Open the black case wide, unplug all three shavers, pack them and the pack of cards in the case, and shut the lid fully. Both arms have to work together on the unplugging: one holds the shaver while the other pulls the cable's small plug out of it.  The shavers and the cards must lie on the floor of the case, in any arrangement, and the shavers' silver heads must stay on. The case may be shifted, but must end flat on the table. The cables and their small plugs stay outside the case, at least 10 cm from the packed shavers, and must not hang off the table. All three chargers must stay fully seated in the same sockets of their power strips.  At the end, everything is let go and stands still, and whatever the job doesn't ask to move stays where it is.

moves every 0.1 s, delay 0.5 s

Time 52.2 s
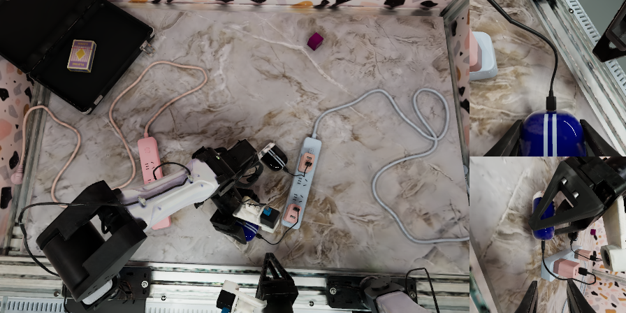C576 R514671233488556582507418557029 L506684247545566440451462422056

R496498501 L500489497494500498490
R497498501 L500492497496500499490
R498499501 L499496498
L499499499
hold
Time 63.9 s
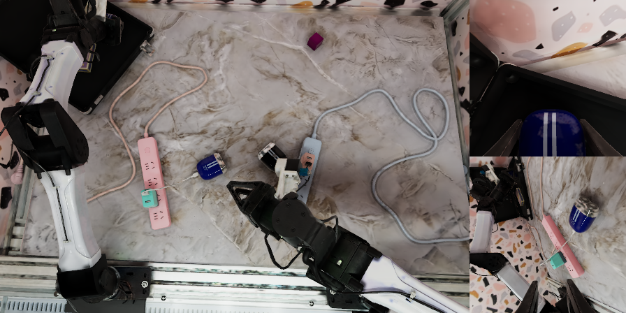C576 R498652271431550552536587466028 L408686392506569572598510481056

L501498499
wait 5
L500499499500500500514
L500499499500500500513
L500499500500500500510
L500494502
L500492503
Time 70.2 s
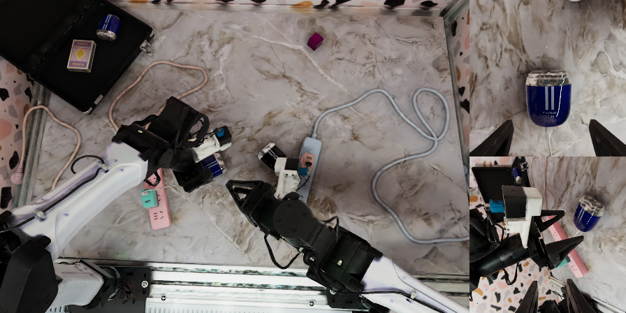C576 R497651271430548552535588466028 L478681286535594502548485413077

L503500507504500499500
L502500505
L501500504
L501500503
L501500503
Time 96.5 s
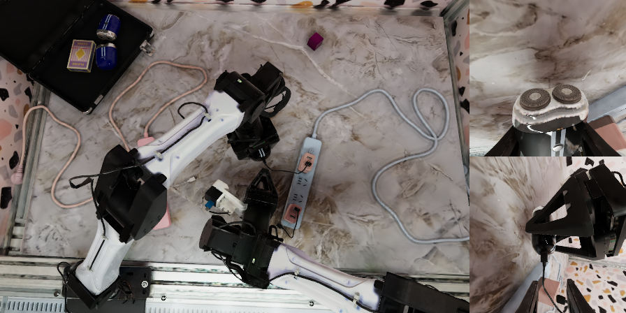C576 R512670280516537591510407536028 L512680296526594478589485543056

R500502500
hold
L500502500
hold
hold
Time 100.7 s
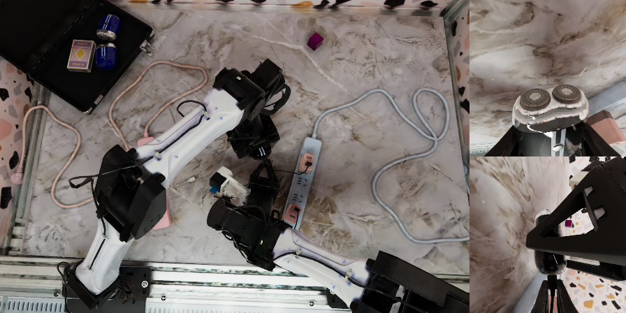C576 R514674288517538591510407537008 L512679296527593476589485542055

R507494486 L477516548509496502490
R504493491 L483512529505498502490
R502491495 L495509509
R501489497 L503508499500503501490
R501489497503501502493 L504508499500503500490
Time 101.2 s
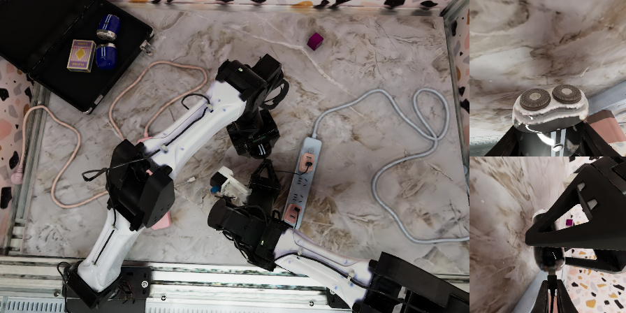C576 R515674287517539591511408537008 L511680300527592472590486541055

R500489498503501501493 L502509500
R500489498503500501493 L501509501
R500490498 L500508501
R501492499 L500506501
R501496500 L500502501
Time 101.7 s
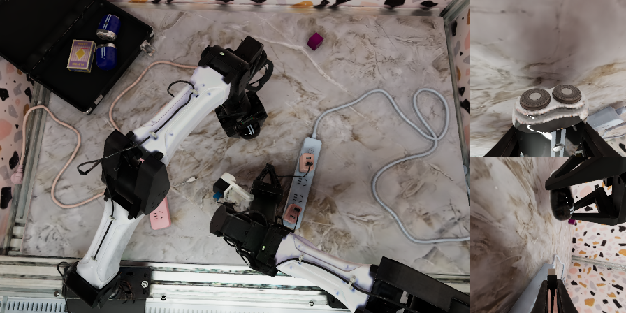C576 R516675284517540590509408539008 L506681310528594480588484545055

L501499501
L501497501
L501497500
L500498500
hold
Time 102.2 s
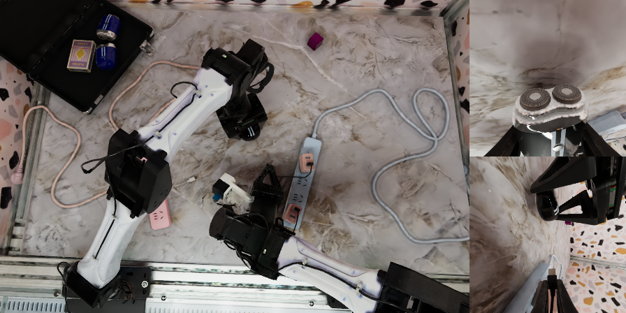C576 R516672284517538591510408537008 L506684310527594479589484543055

hold
L494493506501500500490
L489487512503500499490
R503509501 L467478521506500497490
R507517502 L443474528508499497490
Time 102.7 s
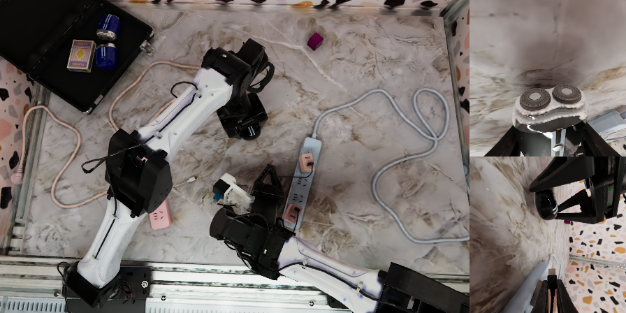C576 R516672284517537591510407536008 L506684311527594479589484543055

R509524503 L421475528508499498490
R507528504 L414471529510500497490
R504521505 L415474524512504497490
R500513505 L419481518512507497490
R496506504500500503521 L419487513514511499490
R495505503499500503521 L419488513517514499490
R497506502499500502517 L417486514521517501490
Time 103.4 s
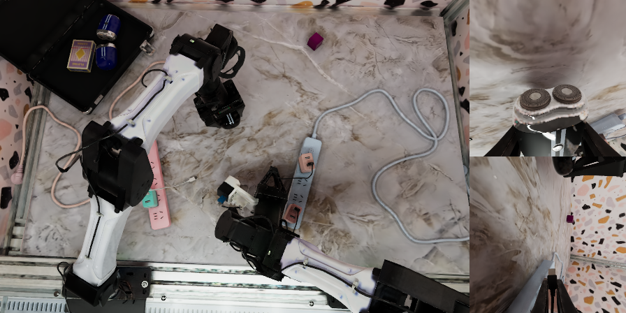C576 R519676283517537591508407536008 L489681319530594483588481544055

R497505502 L417483516523520502490
R495498492 L417487516524522505490
R494490482 L417493516523524507490
R493478471 L417494515522526510490
R493466463 L416492517521528513490
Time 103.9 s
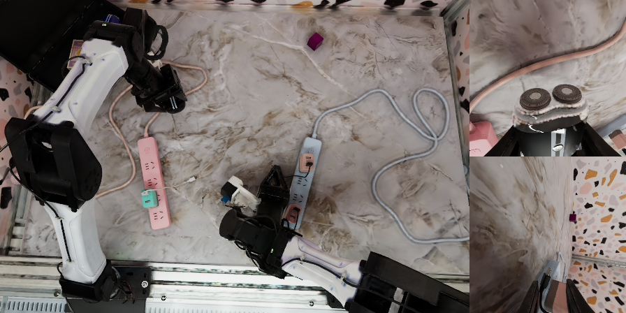C576 R520679284517537592509407536028 L455678327532594492588473538055

R498453463 L420493519520529515490
R504448465501503500500 L423497521518530517490
R511454471500504497500 L441511516511528516490
R514461476500504495500 L456521511505526514490
R516473484501503494500 L477526507502520509490
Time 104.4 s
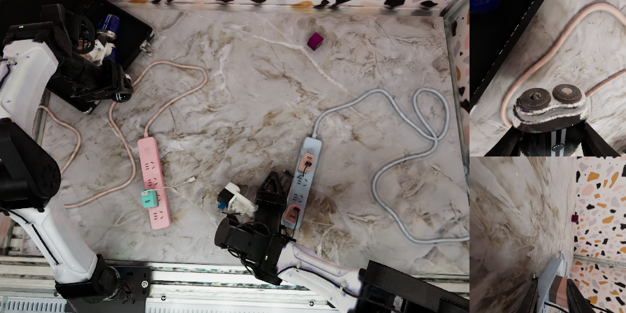C576 R517678278515539591509408538028 L421676334529595509595470511055

R515480490501503495500 L490527505501514506490
R512486495501502496532 L496524503501508503490
R507487498502501498532 L498524503501504502490
R503488498502500499518 L499521503
R502489498 L499517502
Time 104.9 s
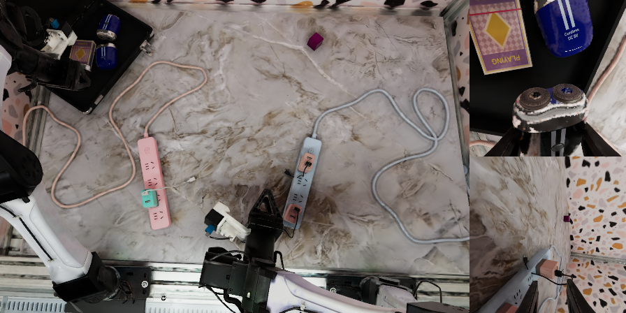C576 R513663267514540591513408538028 L395677341517597519597487479055

R501489498 L499512502
R500489499 L500509501
R500490499 L500509501
R500492500 L500509500
R501495500 L501508499
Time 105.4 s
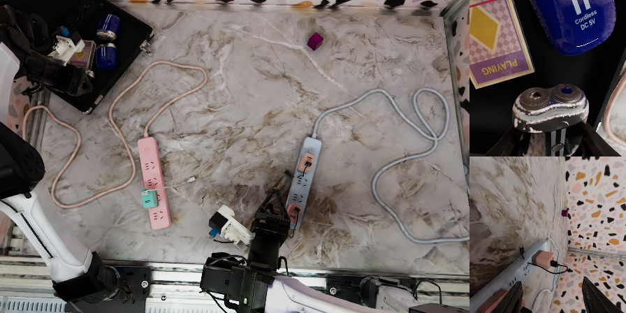C576 R515661265518540590511408538060 L394684342516597518595490470055

L501506499
L500502500
hold
hold
hold
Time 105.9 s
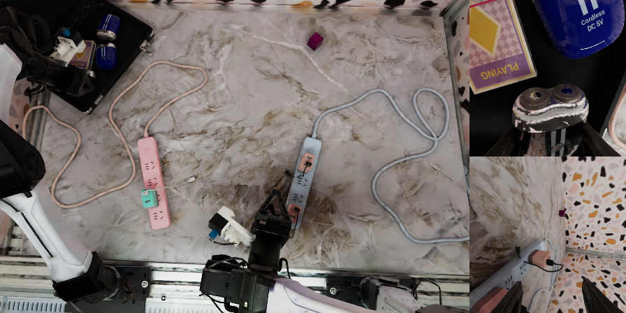C576 R516659265517538591510408537060 L394685342515597519595491470055

hold
hold
hold
hold
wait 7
L500500500500500500514
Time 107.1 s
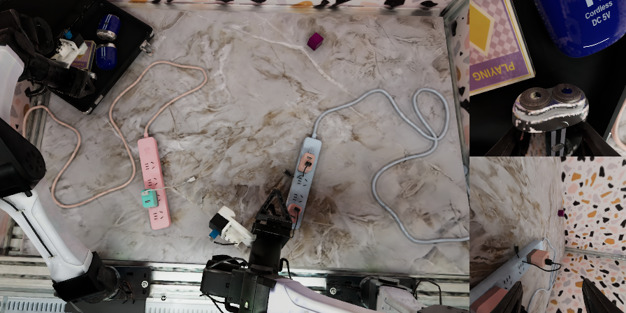C576 R516658265517538591510407537060 L394686342516597518595490470055

L500500500500500500514
L500500500500500500511
hold
L501501499
L501501499
hold
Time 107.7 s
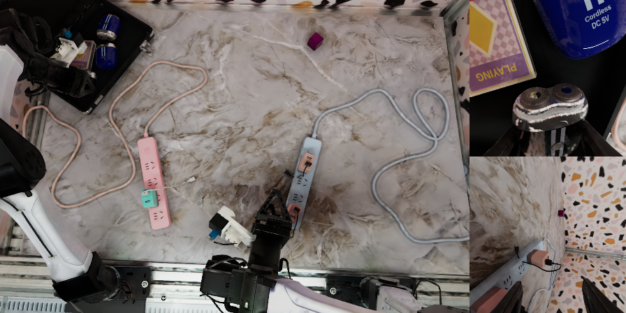C576 R516658265517538591510407537060 L394686343516597519595491470062

L501501499
L501487499501500500500
L501472499
L501459498503500501500
L501448498505500503500
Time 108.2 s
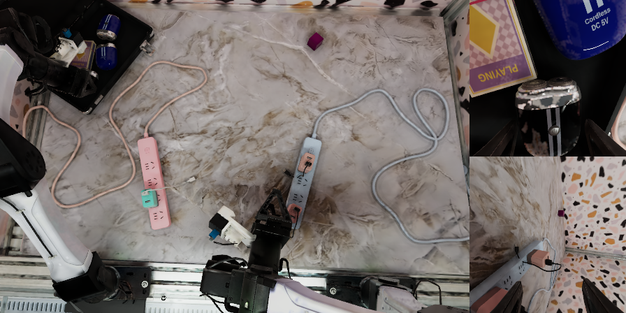C576 R516658265517538591510407537060 L394686343515597519595491470068

L503439494511502508500
L504427494519504514500
L505413498529507521500
L503404506537510526500
L496405518541512528465
L489410523542512529465
L480426532540514529481
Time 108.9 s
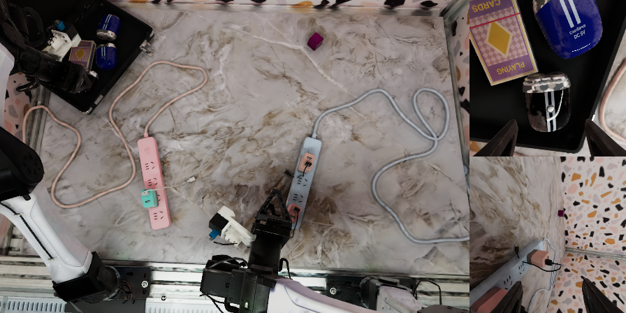C576 R516658265517538591510407537060 L394676342513597522595494469068

L475438537537515530500
L468444545535516529500
L462445547535517528500
L467453545530517522500
L475469543523517517500
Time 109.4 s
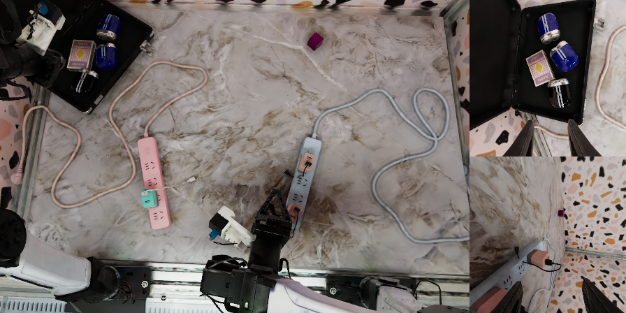C576 R516658265517538591510407537060 L397646341496581558586533460034

L488480533515514511500
L496481523512511507500
L499478512510507505500
L498476508509504503500
L496479506508502502500
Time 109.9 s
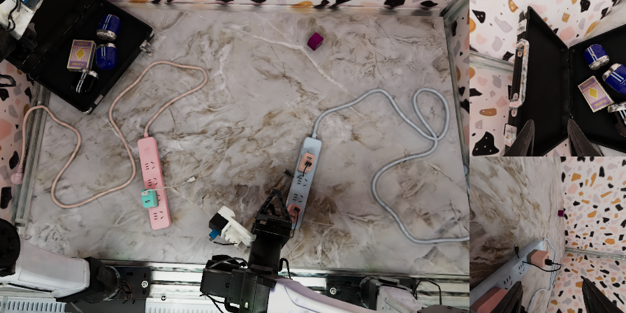C576 R516658265517538591510407537060 L387632355491554584564567464034

L495482504507501502500
L495485504506500501500
L495486503506500501500
L495487503505500501500
L497490502504500501500
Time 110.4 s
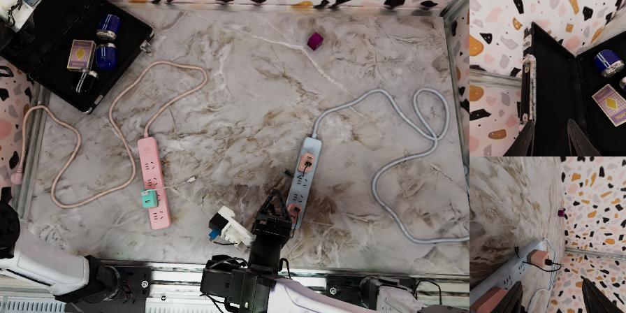C576 R516658265517538591510407537060 L386632362498548588556573462034

L499493501
L501497501
hold
hold
hold
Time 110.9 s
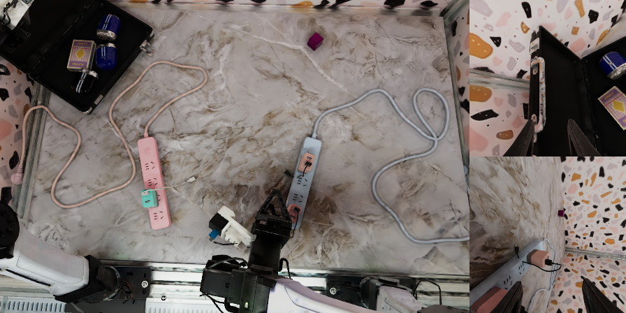C576 R516658265517538591510407537060 L385629363498544590555575465034

L499503507
L498505515
L497509523
L497517525
L499521521497499498500
L501519517496499498500
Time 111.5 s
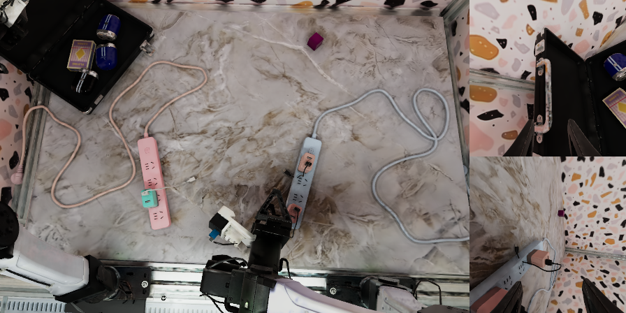C576 R516658265517538591510407537060 L384628363497542591555576466034

L502513510497499498500
L501509505497498499500
L501509501497498498500
L501510501497498498500
L501510501497498498500
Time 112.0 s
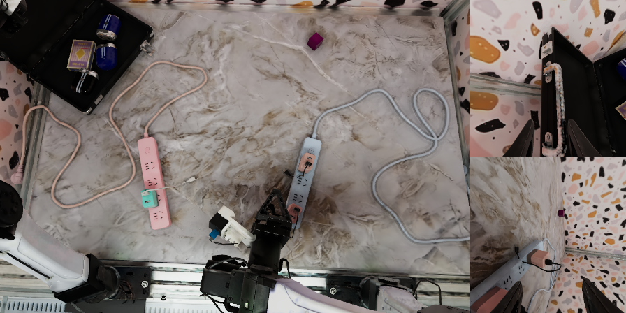C576 R516658265517538591510407537060 L382629371498540591554577467034

L501510501497498499500
L502510501497499499466
L501508500497499499466
L500505500498499499486
L499503500499499500493
L499503500499500500492
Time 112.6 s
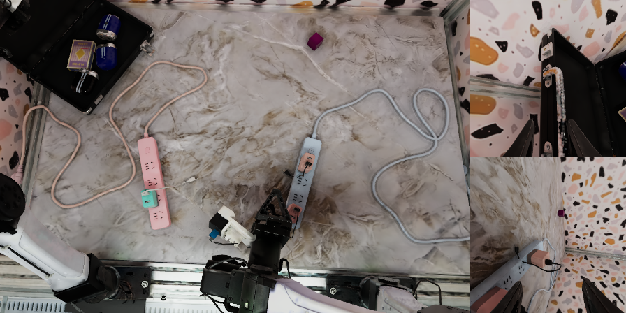C576 R516658265517538591510407537060 L383630373497540591555577468034

L499503500499500500492
L500503500
L500503500
L501501499
L502498497500500500492
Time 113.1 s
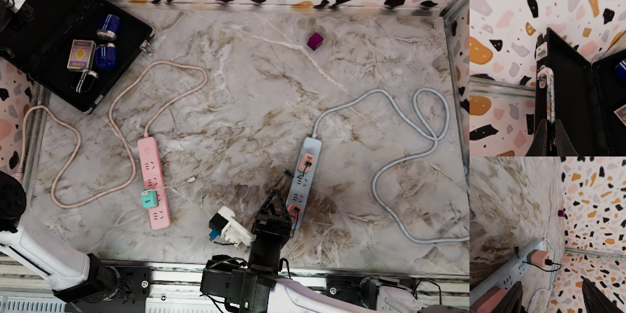C576 R516658265517538591510407537060 L383631373497542591555576466008

L511492490502500501492
L520485482503500501492
L537493472
L549500464
L553510461
L551516462
L545523465
L542528467502500500492
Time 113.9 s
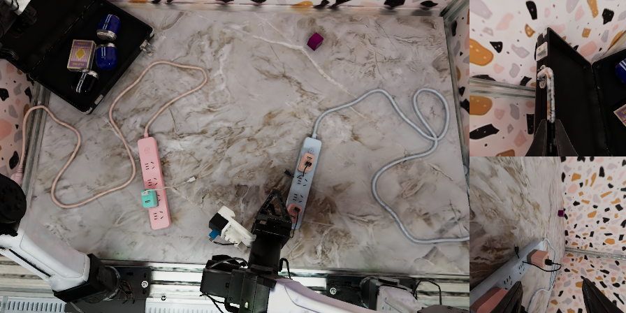C576 R516658265517538591510407537060 L386631372496541591554577467008

L537541471501500500492
L534552474500499500492
L528555477
L523557480
L515548486
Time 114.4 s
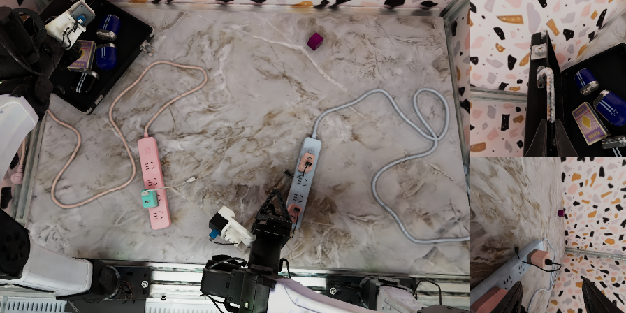C576 R516658265517538591510407537060 L407642358497542591555576466008

L509540489
L505531492
L502527493501500503492
L501527494
L500528495
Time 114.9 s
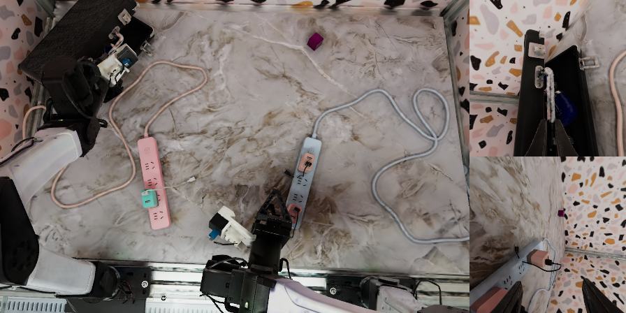C576 R516658265517538591510407537060 L421663349498543590557575465008

L499526495
L498523496502500503492
L498514496502500503492
L499513494
L500513493
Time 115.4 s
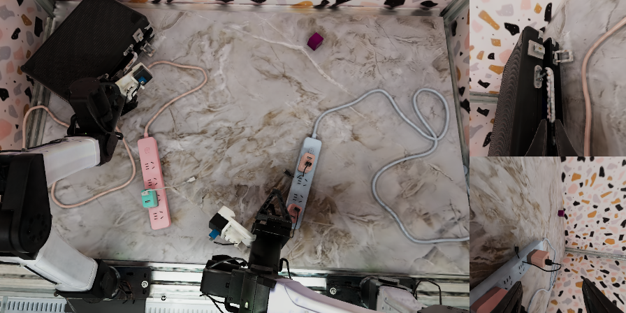C576 R516658265517538591510407537060 L424677347499544590557574465008

L500513492497500498492
L500513492497500498492
L500512492497500498492
L500512492497500498492
L500513491496500498492
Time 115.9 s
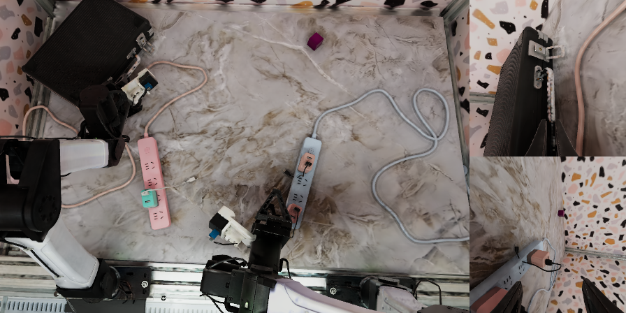C576 R516658265517538591510407537060 L424681347496540592554578468008

L500513491496500498492
L500512491496500498492
L500513491496500498492
L500512492496500498492
L500512492496500498492
L500512492496500497492
L500512492496500497492
L500512492496500497524
L500512493496500497524
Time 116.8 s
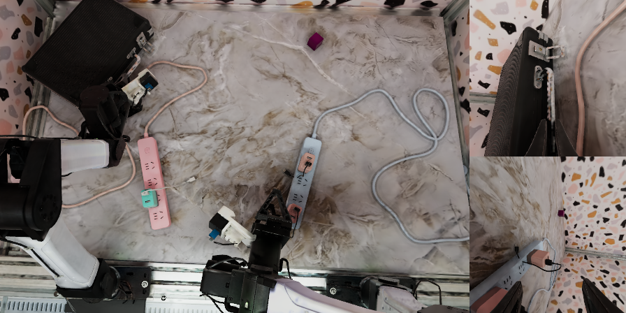C576 R516658265517538591510407537060 L424681347496539592554578469008

L500510494496500498519
L499494502
L499490504
L499491504
L500484503504501502500
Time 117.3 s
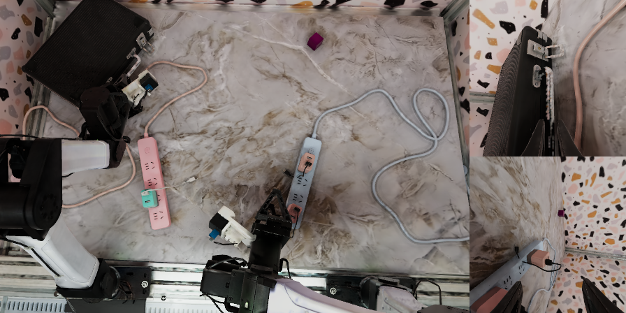C576 R516658265517538591510407537060 L424684346496541591555577467021

L500477501505501502500
L500470489505501502500
L501463478505501502500
L502449471505501502500
L502439471506500502500
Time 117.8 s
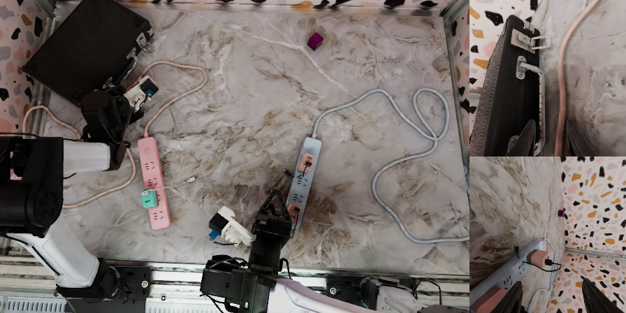C576 R516658265517538591510407537060 L424687344497544590556575465031

L502439475506500502500
L502448478504500502500
L502472483500500502528
L501492487496500502528
L501502492496500501515
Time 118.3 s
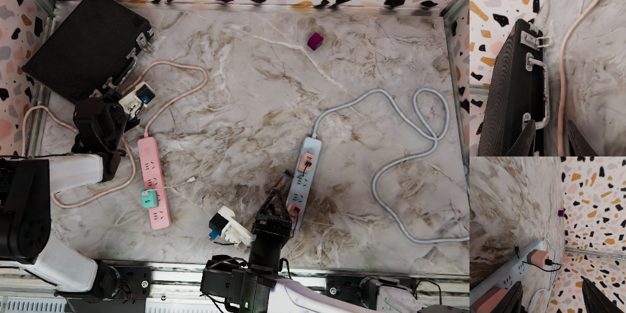C576 R516658265517538591510407537060 L424679336497545589556574464031

L501502495
L501495499
L501491501504500502500
L500489502505500502500
L501489502505500502500
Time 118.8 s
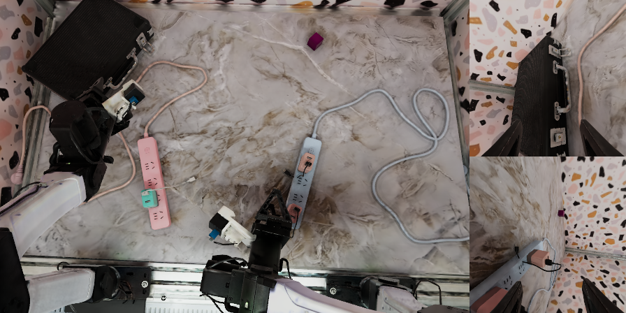C576 R516658265517538591510407537060 L424663329498543590556575466059

L500488503505500502500
L500487503505500502500
L499489503504499501500
L500493502
L500498501
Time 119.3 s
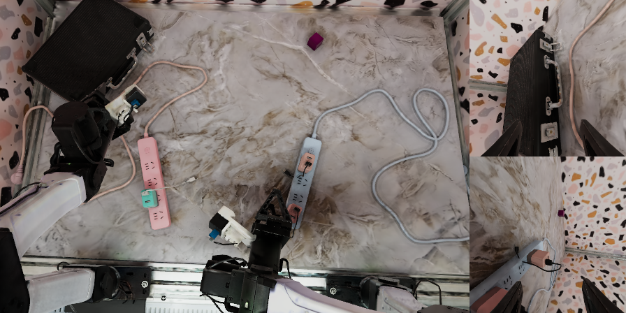C576 R516658265517538591510407537060 L424666328498547588556574462059

hold
hold
hold
hold
hold
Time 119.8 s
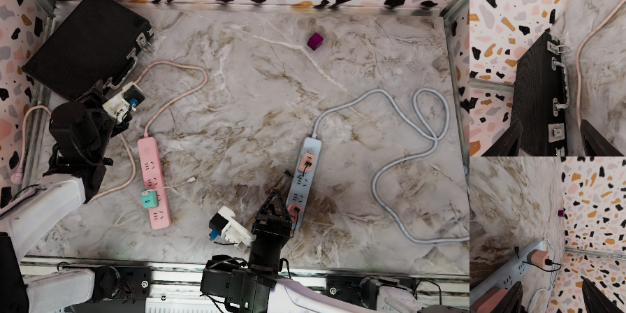C576 R516658265517538591510407537060 L424663329496543590556576466059

hold
hold
hold
hold
hold
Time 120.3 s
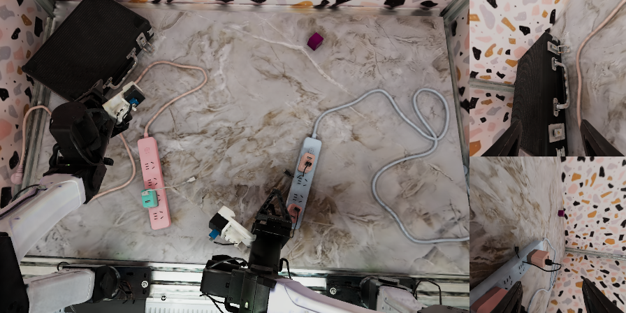C576 R516658265517538591510407537060 L424663329496543590556576466059

hold
hold
hold
hold
hold
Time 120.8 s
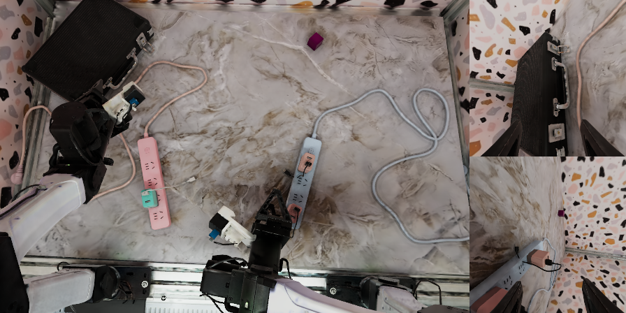C576 R516658265517538591510407537060 L424663329496543590556576466059

done
